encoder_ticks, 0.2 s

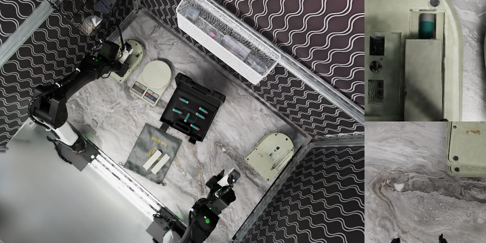R joints -3 68 46 -23 -2 -2, 344 -315 152, 71 0 -71, 1 -100 0, 30. L joints 11 111 77 -30 4 9, 449 381 59, 43 2 -90, 3 -100 -1, 28. Camera 309 -103 1096, 10 8 -99, 64 -77 0
2014,2821,2570,1789,2026,2024,30,2168,3315,2922,1708,2097,2146,28

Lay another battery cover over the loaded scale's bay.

2014,2821,2570,1789,2026,2024,29,2170,3316,2938,1735,2115,2151,23
